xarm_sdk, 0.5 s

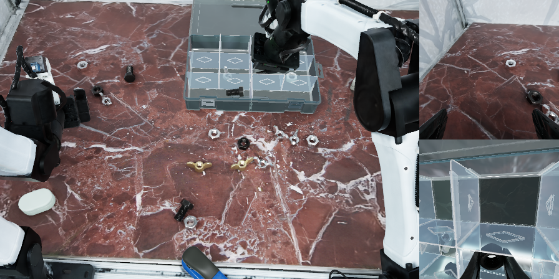R 488 -96 41, 26 25 -93, 4 -97 -25, 23. L 364 346 67, 86 27 -42, 27 -96 -6, 95. Camera -124 -5 708, 53 3 -85, 5 -100 0
right.set_servo_cartesian([487.5, -95.5, 41.0, -165.3, -14.9, -1.6])
right.set_gripper_position(206)
left.set_servo_cartesian([364.4, 346.2, 66.9, -171.9, -64.6, 8.2])
left.set_gripper_position(850)

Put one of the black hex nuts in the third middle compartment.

right.set_servo_cartesian([489.0, -95.9, 40.0, -164.2, -14.9, -2.0])
right.set_gripper_position(103)
